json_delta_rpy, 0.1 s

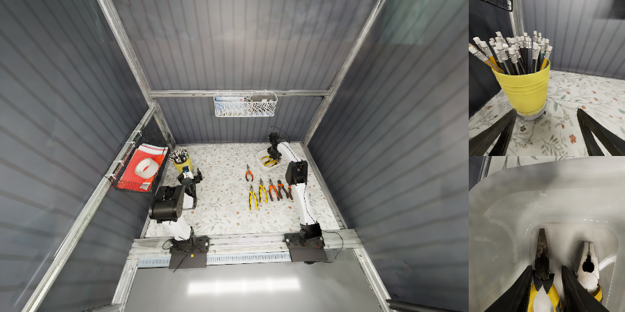R 587 -265 22, 31 -16 -94, -86 -48 -20, 41. L 401 344 117, 96 21 -16, 22 -97 4, 89. Camera -119 76 884, 64 -2 -77, -4 -100 0

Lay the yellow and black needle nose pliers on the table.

{"right": {"position": {"x": 1.2, "y": -0.8, "z": -3.5}, "grip": 0.47}}
